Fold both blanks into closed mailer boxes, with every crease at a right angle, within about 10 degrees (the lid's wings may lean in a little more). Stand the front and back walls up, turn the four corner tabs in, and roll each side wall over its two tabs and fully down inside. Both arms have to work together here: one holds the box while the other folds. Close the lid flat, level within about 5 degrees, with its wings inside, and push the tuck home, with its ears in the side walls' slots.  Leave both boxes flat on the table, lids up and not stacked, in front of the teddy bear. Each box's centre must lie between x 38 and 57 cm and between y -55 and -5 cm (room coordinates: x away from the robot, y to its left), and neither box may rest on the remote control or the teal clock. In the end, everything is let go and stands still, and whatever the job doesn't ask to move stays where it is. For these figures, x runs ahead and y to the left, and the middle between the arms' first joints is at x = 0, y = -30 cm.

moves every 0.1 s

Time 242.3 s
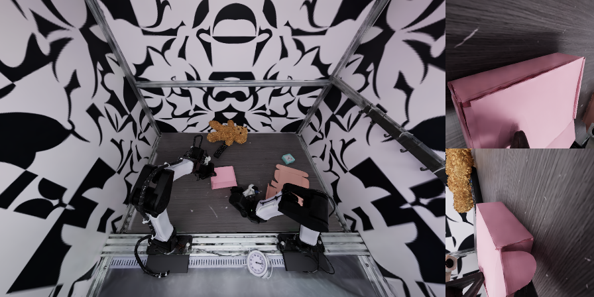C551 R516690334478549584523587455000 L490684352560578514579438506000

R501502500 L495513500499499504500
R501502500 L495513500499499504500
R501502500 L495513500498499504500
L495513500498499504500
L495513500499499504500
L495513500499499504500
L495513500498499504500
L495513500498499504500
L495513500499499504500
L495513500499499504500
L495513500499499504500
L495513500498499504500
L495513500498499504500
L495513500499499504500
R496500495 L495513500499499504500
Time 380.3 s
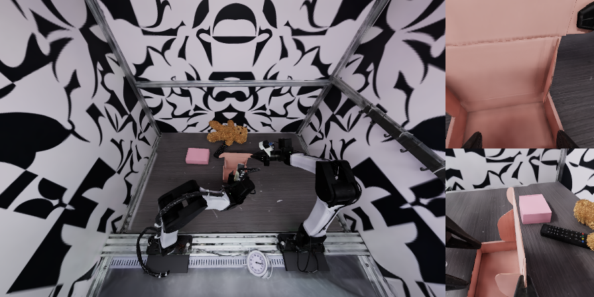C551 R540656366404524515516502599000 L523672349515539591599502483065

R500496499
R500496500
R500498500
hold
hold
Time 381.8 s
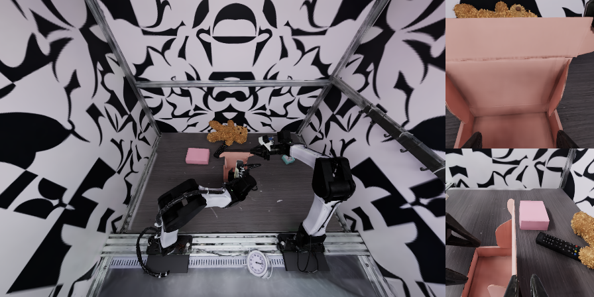C551 R539651370404525510509494599013 L522668352509537592600498491065

R482521488492495501487 L492519516498496504500
R487517490493497501487 L494522507497499506500
R494515495494498501500 L498520502497500505500
R496515496494499501500 L499517501497500504500
R497515496495499501500 L499517501497500505500
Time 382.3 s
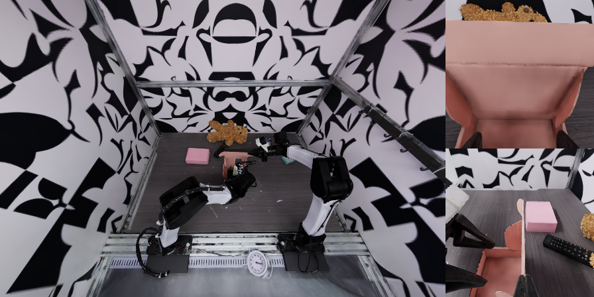C551 R535652368403525506505496600001 L520668356505538593600498496065

R497515496495499501500 L499517501498501505500
R497515496495499500500 L498516500498501504500
R497514496495499500500 L498510500
R498514496494500499500 L499504500
R498514496495500498500 L499502500
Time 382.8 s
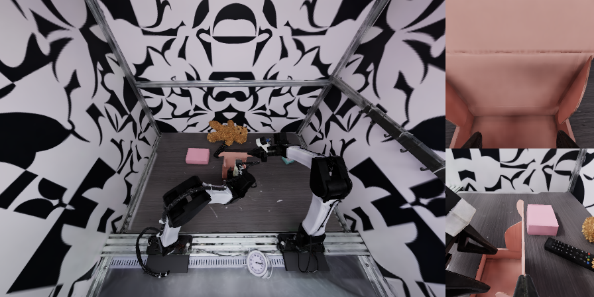C551 R535652368402522504503497600001 L520672356503539592600502496065

R499514497495501497500 L500502499
R499514498495501497500 L500502499
R499514498495501497500 L500502499
R499514498496501496500 L500502499
R499513499496501496500 L500502499
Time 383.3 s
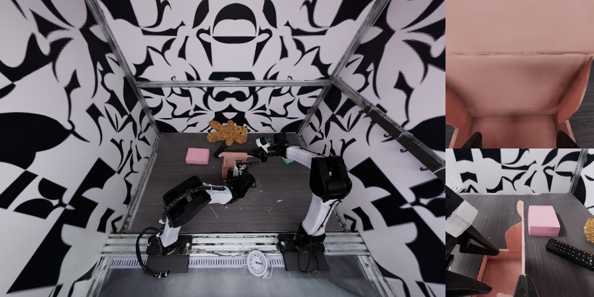C551 R535652367402521503503497600001 L520672356504539592600502495065

R499514499496502496500
R499514499496502496500
R499514499496502496500
R499514499496502496500
R499514499496502495500
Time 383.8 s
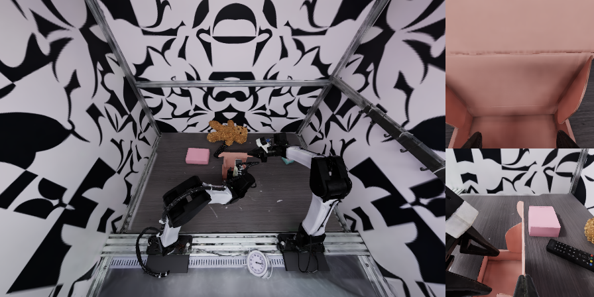C551 R535652367402520503503498600001 L520672356504539592600502495065

R499513499496502495500 L498501509
R499514499496502495500 L496503518
R500514499496502495500 L498503522500499501500
R500514499496502495500 L504500521
R500513499496502495500 L514493513501500499500
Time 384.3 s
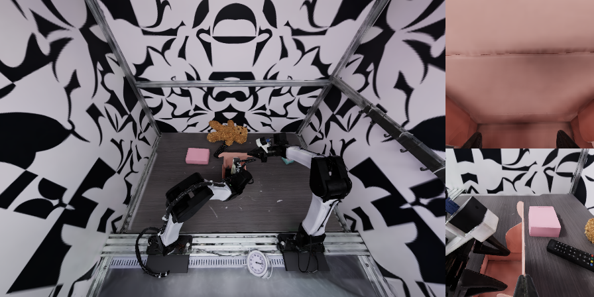C551 R535652367402520503503498600001 L517676361501541591600504497065

R500513500496502495500 L519489507
R500514500496502495500 L520489504
R500513500497502495500 L520492502
R500513501497502495500 L515495501
R500513501497502495500 L511496498
